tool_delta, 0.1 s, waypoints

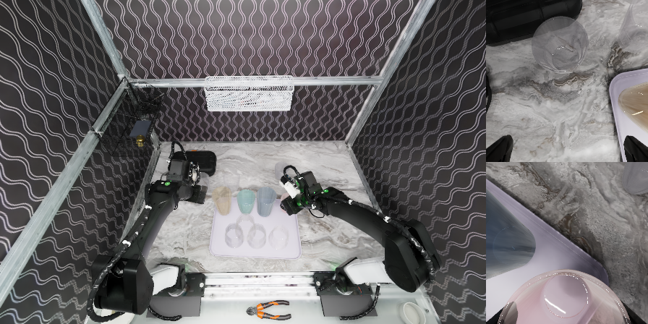R 191 782 420, -30 86 42, 81 1 58, 73. L -212 713 429, 3 86 51, 98 8 -20, 93. Camera 881, -1 77 63, 100 1 0

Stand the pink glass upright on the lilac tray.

R498500499499501501495 L530490542499502494501
